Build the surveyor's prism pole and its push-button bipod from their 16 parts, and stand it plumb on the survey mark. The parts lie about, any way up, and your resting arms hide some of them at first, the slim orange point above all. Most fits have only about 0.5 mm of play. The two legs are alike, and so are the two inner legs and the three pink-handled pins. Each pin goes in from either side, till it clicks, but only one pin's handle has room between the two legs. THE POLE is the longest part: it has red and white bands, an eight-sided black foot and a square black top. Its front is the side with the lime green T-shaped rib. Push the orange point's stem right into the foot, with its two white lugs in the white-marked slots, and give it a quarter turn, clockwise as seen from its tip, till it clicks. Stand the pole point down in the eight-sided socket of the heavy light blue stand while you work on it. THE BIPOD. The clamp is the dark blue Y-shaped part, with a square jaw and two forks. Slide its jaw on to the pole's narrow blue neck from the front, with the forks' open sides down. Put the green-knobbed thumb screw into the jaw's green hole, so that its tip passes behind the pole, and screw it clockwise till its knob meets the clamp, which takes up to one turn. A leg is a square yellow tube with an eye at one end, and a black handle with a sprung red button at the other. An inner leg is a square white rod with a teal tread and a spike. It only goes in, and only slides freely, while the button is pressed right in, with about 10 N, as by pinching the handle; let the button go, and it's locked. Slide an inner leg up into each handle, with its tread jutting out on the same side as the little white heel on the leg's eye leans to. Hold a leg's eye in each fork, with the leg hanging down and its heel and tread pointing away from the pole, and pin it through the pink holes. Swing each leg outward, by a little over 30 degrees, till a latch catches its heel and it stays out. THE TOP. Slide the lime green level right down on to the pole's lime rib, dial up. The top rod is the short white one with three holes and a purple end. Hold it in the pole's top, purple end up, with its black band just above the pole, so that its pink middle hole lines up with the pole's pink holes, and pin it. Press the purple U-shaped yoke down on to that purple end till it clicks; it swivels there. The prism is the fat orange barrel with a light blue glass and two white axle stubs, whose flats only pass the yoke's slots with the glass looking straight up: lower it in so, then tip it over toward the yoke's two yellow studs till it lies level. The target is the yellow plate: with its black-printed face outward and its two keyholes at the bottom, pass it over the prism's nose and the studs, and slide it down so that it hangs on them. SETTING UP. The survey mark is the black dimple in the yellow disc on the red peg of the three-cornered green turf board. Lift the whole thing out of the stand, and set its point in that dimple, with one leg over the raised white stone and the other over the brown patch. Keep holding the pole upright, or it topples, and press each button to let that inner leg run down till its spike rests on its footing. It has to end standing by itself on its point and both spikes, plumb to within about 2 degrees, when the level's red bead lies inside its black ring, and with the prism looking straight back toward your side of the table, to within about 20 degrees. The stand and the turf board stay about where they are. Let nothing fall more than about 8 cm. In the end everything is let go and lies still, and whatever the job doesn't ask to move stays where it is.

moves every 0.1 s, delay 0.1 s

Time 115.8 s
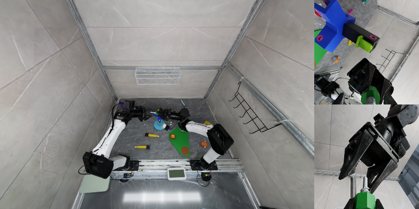C550 R498648352402483507515404475026 L491651354584543534520417553047

R501506503497502499490 L501493498
R501506503497502499490 L501493498
R501506503497502499490 L501494498
R503509503497504499490 L499493498
R506511503497506499490 L498493497
